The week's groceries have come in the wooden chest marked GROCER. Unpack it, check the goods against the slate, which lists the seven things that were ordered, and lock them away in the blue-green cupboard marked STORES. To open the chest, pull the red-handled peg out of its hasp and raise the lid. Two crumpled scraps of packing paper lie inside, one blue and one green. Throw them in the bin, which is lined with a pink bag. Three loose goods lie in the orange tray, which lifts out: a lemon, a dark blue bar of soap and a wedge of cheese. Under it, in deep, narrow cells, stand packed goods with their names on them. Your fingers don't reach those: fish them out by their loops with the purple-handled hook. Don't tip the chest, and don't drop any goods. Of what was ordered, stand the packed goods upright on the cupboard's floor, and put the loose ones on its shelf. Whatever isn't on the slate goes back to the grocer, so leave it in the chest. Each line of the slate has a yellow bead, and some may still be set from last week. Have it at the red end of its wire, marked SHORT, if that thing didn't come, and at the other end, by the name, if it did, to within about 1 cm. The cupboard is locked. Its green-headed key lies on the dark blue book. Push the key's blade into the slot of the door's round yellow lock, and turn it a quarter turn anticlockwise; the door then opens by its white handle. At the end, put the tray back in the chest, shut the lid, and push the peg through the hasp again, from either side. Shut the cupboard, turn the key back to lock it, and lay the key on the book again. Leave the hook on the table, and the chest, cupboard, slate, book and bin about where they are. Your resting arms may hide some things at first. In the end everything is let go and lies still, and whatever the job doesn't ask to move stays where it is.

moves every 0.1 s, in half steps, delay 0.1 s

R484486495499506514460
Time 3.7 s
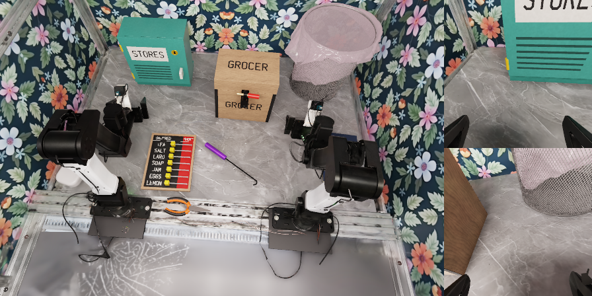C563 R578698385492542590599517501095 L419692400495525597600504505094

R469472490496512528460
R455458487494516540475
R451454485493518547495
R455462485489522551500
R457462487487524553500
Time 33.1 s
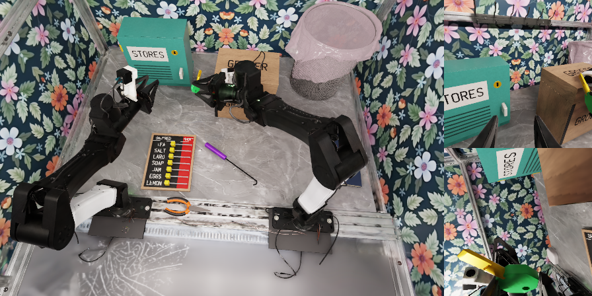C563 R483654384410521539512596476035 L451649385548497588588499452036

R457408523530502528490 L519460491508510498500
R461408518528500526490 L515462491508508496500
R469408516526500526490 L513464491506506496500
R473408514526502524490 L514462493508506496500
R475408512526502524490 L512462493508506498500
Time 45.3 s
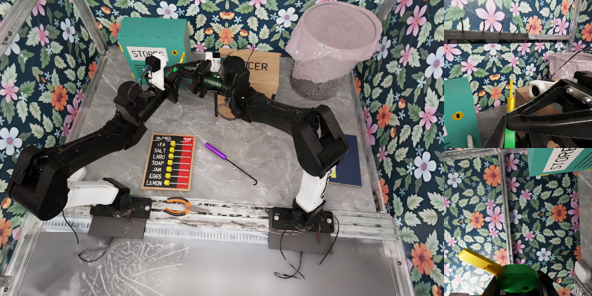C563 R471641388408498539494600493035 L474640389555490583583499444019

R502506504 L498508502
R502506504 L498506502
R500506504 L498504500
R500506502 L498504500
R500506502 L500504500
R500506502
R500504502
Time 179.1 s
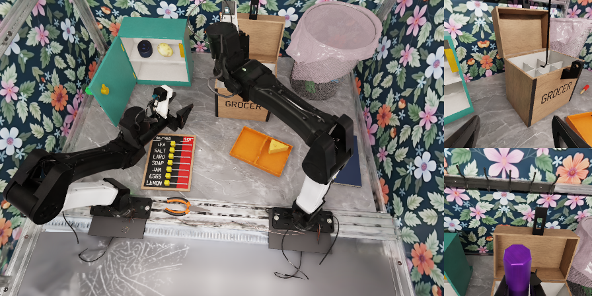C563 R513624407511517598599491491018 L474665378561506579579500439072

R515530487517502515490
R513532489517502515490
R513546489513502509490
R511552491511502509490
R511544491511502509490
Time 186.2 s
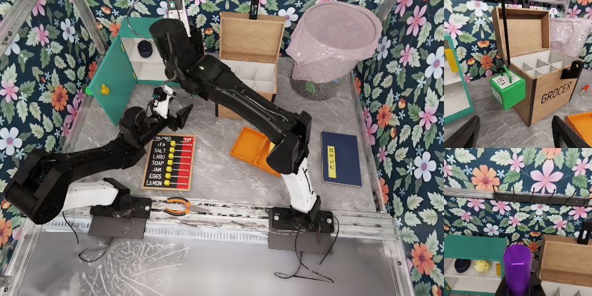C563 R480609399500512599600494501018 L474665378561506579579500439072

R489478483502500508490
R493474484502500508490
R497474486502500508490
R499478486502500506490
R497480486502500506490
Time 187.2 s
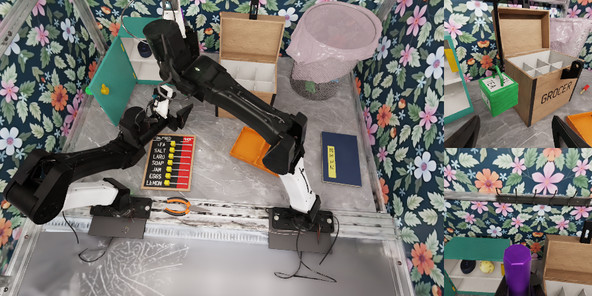C563 R478608397499511599600497501018 L474665378561506579579500439072

R504490498
R504492498
R504492498
R504492498
R504492498
R504492498
R502494498
R504494498
R504494498
R502494498
R502494498
R502494498 L502502504498484500517
R502494498 L506504508498470500517
R502494498 L505504512496456500510
R502496498 L493502524498444500500
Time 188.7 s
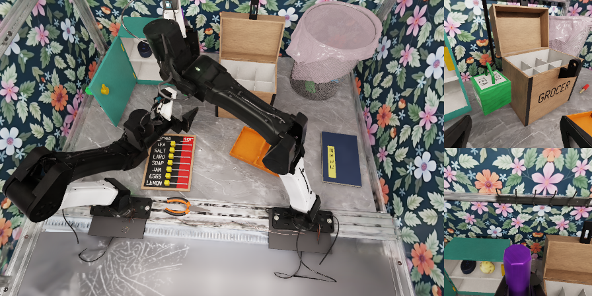C563 R479607397499511599600497501018 L478667376557509582582501443089

L484488533500436498500
L482480535502432496500
L478476533504430494500
R498504502 L478482529504430494500
R498504502 L476486530504432494500
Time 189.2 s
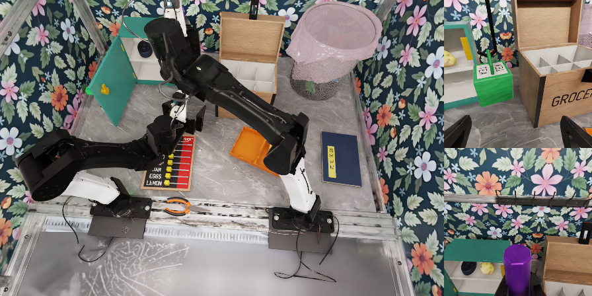C563 R479606397499511599600498501018 L480669379528512595596504471089

R498504502 L478488529504434494500
R498504500 L474486542504448494500
R498504500 L475488550502464494500
R498504502 L475492554502478496500
R498504502 L481496551500486498500
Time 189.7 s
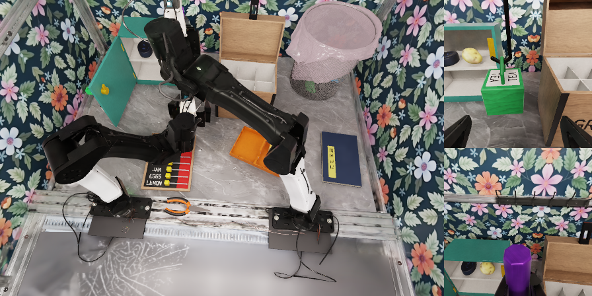C563 R479606397499511599600498501018 L479668386504510599600502496089

R498504500 L489498545500490498500
R498504500 L498496530
R498504500 L502494528
R498504500 L502496526
L500496528
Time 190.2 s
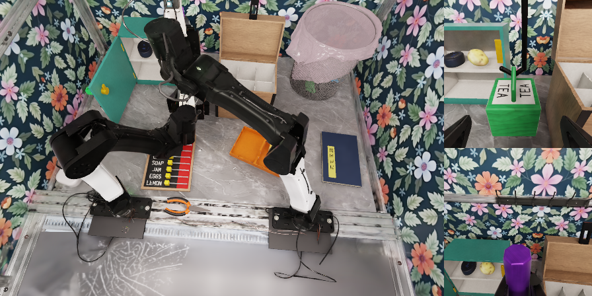C563 R479606397499511599600498501018 L478669391500510600600502500089

L500496528
L500496528
L502494530
L501496524
L501494518
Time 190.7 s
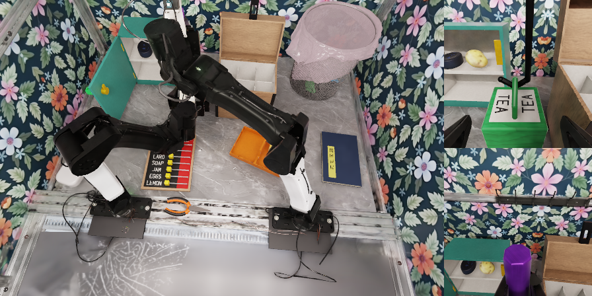C563 R479607397499511599600497501018 L478669395500510600600501500089

L501494512
L501494510
L499494510
L499494510
L499496510
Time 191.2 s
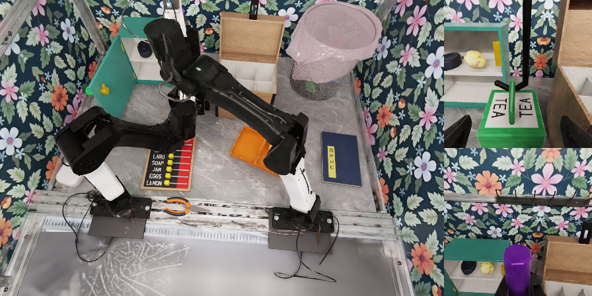C563 R479607397499511599600498501018 L478668396500509600600501500089

L498502506
L500506502
L500508500
L500506500
hold
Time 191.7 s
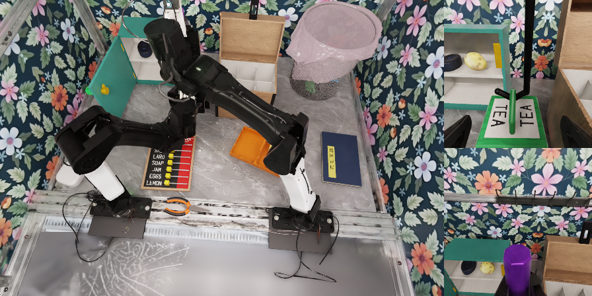C563 R479607397499511599600498501018 L478668396499510600600501500089

hold
hold
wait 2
L500500500500500500495
L500498500500500500495
L500498500500500500490
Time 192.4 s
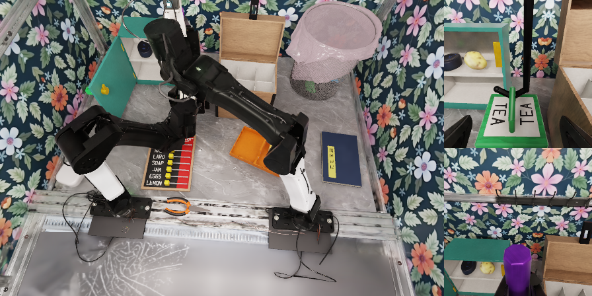C563 R479607397499511599600498501018 L478668396499510599600501500085

L500500500500500500490
L500500500500500500490
L500500500500500500490
L500500500500500500490
L500500500500500500490
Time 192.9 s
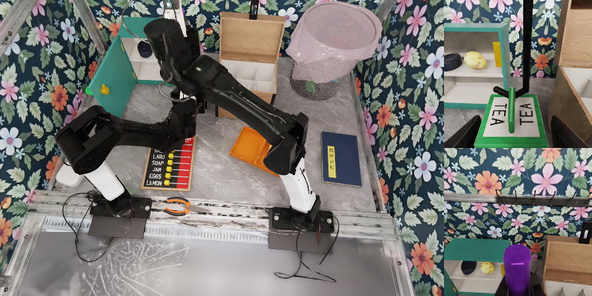C563 R479607397499511599600498501018 L478668396499510599600501500066

L500500500500500500490
L500500500500500500490
L500500500500500500490
L500500500500500500490
L500500500500500500490
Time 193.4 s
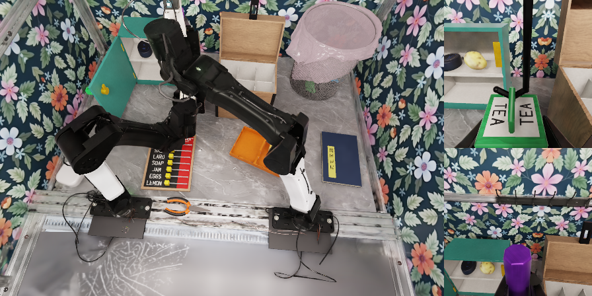C563 R479607397499511599600498501018 L478668396499510599600501500047

L500500500500500500490
L500500500500500500490
L500500500500500500495
L500500500500500500495
L500500500500500500495
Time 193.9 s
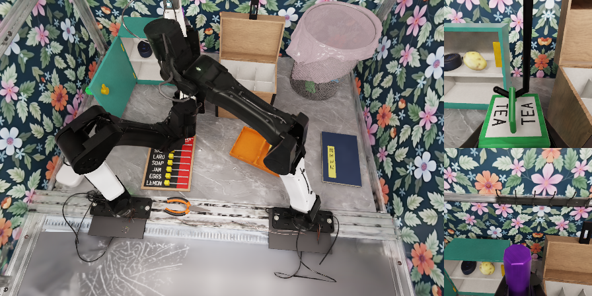C563 R479607397499511599600498501018 L478668396499510599600501500046

L500500500500500500505
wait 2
R500506500
R500514500
R500516500
R500514500
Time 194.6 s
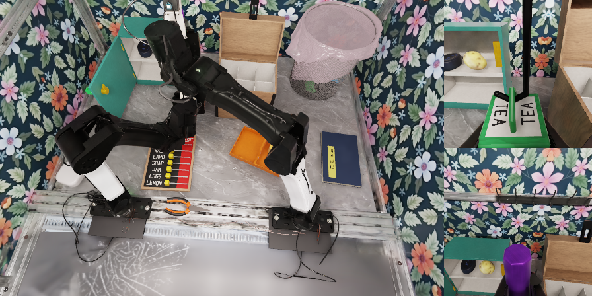C563 R479609397499511599600497501018 L478669396499510599600502500046

R500510500
R502506500
hold
R502496500
R502496500 L500496500
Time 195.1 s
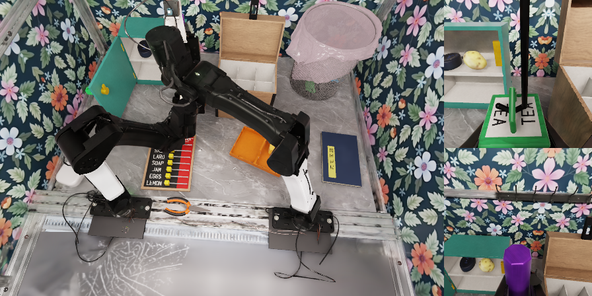C563 R479611397499511599600497501018 L478669396499511599600502500046

R502496500 L500496500
R502496500500500494490
R502496500499500490490
R502496500501500484490
R502496500501498482490
R502496500501498480490
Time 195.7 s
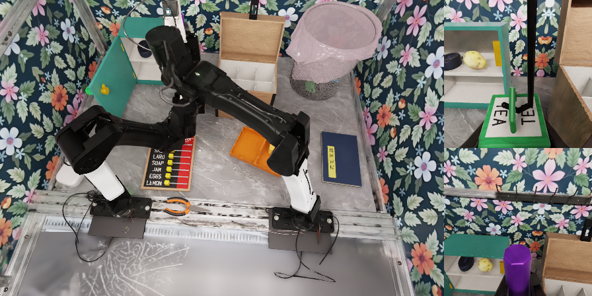C563 R478611397499511599600493502018 L478669396499511599600502500046

R502496500501498482490
R502498500499500486490
R502498500499500490490
R502500500500500494490
hold
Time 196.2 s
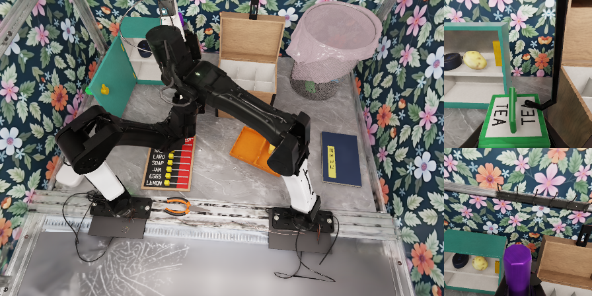C563 R479610397499510599599486503018 L478669396499511599600502500046

hold
L500528500
L500558500
L500562498
L490580497
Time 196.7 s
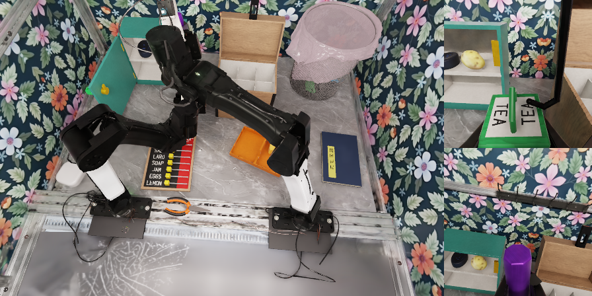C563 R479610397499510599599485503018 L479674397500510599600501500046

L482578499
L484562501
L465552512500496502500
L447534525502494500500
L430534536502492500500
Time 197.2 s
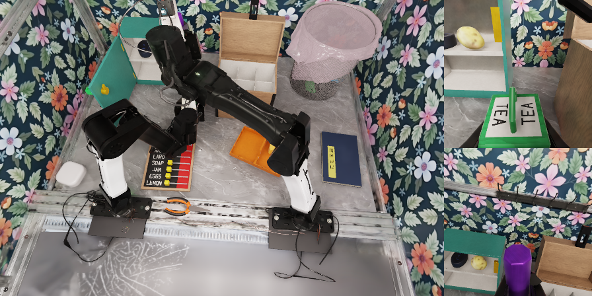C563 R479610397499511599599485503018 L474683400497509600600501503046

L449536523
L453532521498498502500
L449526525498498502500
L436528534496496502500
L443530525494496504500
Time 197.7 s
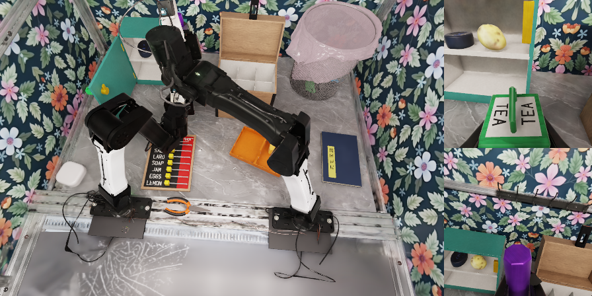C563 R479611397499511599599484503018 L461687408490508599599499510046

L449530525494498504500
L452530529496498504500
L444532537496498502500
L452524531
R525496511500498502490 L456516533500498500500
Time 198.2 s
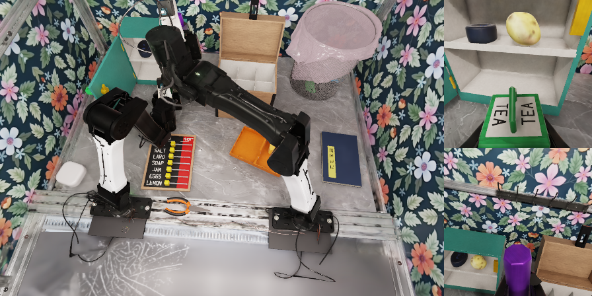C563 R479611397499511599599484503018 L447692415483511598599501517046

R549494523 L456514537500498500500
R568494532500496506490 L445520545500496502500
R554492535500496508490 L454518533
R548496535502494508490 L454518531498498502500
R542504535500490508490 L454518535498498502500
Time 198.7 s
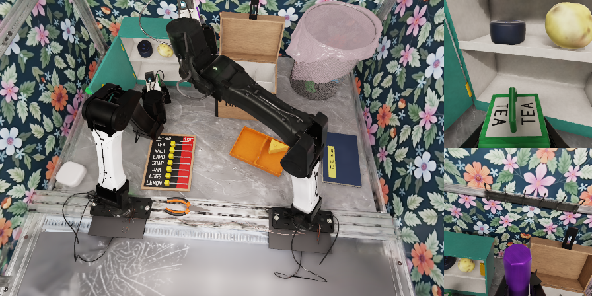C563 R492607401501511599599486500018 L436693423478510597597501522046

R546512539498488506490 L445520545498496500500
R532506532500488506490 L452522533
R542498537502490508490 L479522515
R546498537503488510490 L502522502494504502500
R550500539502488508490 L512520499494506502500
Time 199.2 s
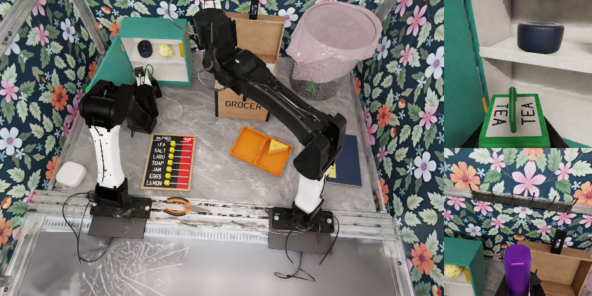C563 R503608406497512599599488505018 L427694429474509596596499526046

R559498543503486510490 L510518497494504502500
R563496546503486510490 L510516497496504502500
R557498543503486510490 L508516498
R555498543503484510490 L508516498
R553498543503484510490 L506510498
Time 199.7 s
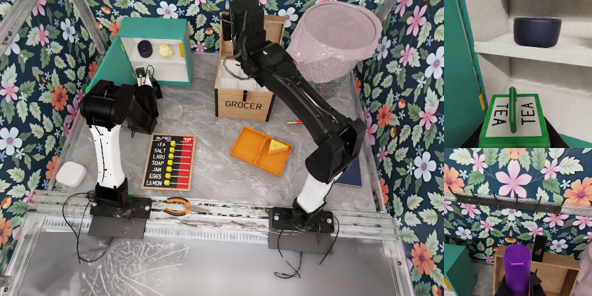C563 R520606414495513599600492506018 L427696429475510596597501525046

R551498543503484510490 L504502498
R551506543503484510490 L504500498
R542512537503484510490
R532516532503484510490
R511524523505486510490
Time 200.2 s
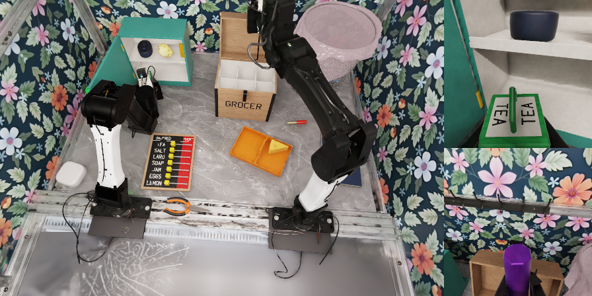C563 R534608421492515599599495509018 L428696429476511596597501524046

R495526516507488510490
R489526511506490508490
R491510511508492507490
R493502508511494509490
R493498508511496509490
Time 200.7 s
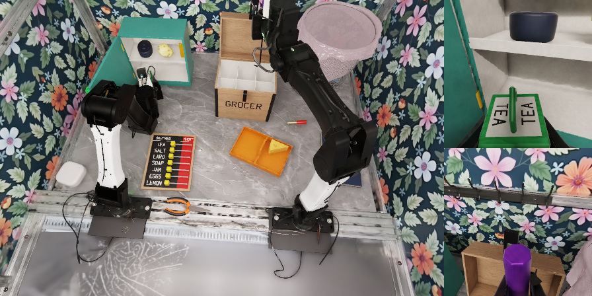C563 R535615422488517598599496513018 L428696429476510597597501524046

R494502506510496507490
R494506508508496507490
R496510508508496507490
R494508508508496507490
R494500508508496507490
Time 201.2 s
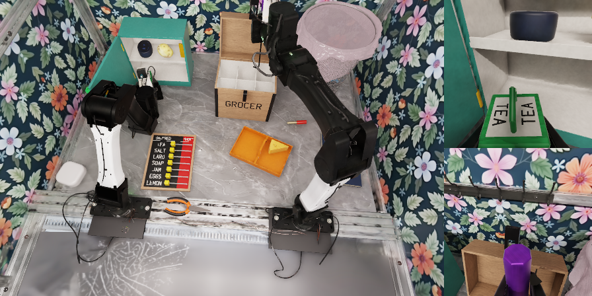C563 R535618422488516598599496513018 L428696429476511596597501524046

R494494508508496507490
R494490506508496507490
R494490506508496507490
R494492506508496507490
R496494508508498507490
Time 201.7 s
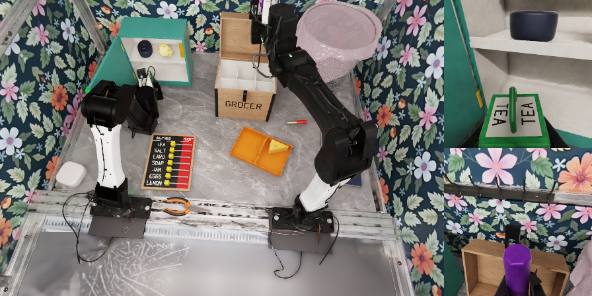C563 R535618422487514598599496513018 L428696429476511596597501524046

R496496506506498506490
R496496504504498504490
R498498504
hold
R502506504
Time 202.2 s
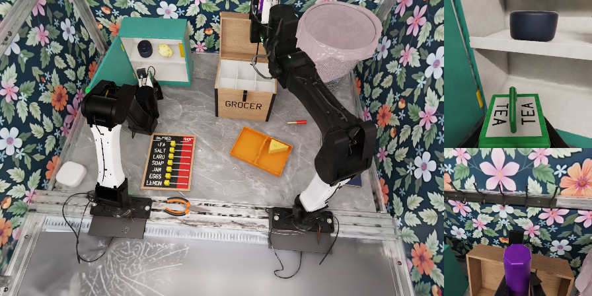C563 R534616422485510598599499515018 L428696429476511596597501524046

R502508504
R502508502
R500508502
R500508502
R500508502
R500532502 L497500516
R500556502 L494502532
R500574502 L491502549
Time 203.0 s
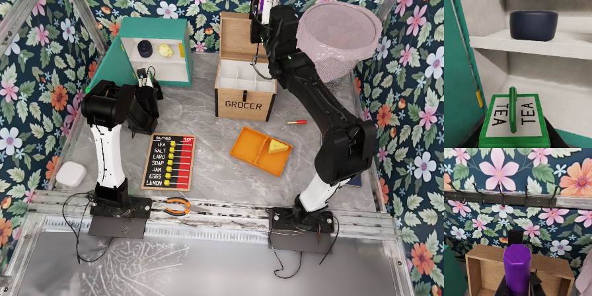C563 R534621423486513598599498515018 L428696430476510597597501524046

R500564500 L491500557
R500544500508500504490 L485502557
R502542500510500501490 L483506555
R502540500510502503490 L483510555
R502540502510502503490 L485512555
